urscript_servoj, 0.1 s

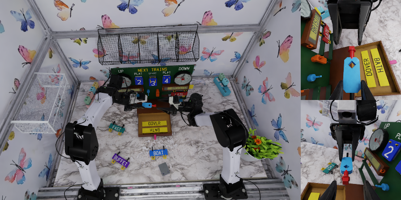R joints 18 120 61 65 -66 -12, 399 -12 193, 11 99 5, 95 -12 29, 43. L joints -14 111 95 -49 48 78, 401 79 196, 9 -79 -61, -96 10 -27, 26. Camera -89 36 945, 57 0 -82, -3 -100 -2
servoj([0.3204, 2.1024, 1.0668, 1.1388, -1.1460, -0.2047]) # right
rq_move(138) # right
servoj([-0.2418, 1.9406, 1.6654, -0.8555, 0.8375, 1.3546]) # left
rq_move(186) # left

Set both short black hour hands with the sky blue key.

servoj([0.3753, 2.1213, 1.0996, 1.0891, -1.1123, -0.2043]) # right
rq_move(135) # right
rq_move(217) # left
